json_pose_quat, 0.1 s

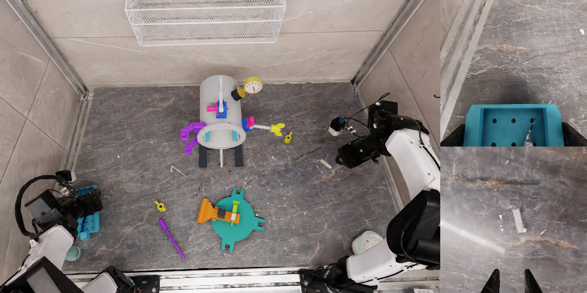R 346 -373 108, 15 12 -98, 43 -90 -4, 24. L 274 461 40, 64 14 -75, 23 -97 1, 82. Camera 33 30 838, 45 -2 -89, -4 -100 0
{"right": {"position": [0.346, -0.373, 0.108], "rotation": [0.042, -0.971, -0.219, -0.085], "gripper": 0.024}, "left": {"position": [0.274, 0.461, 0.040], "rotation": [0.037, -0.930, -0.109, -0.348], "gripper": 0.082}}

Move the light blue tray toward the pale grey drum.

{"left": {"position": [0.278, 0.465, 0.050], "rotation": [0.044, -0.927, -0.106, -0.357], "gripper": 0.071}}
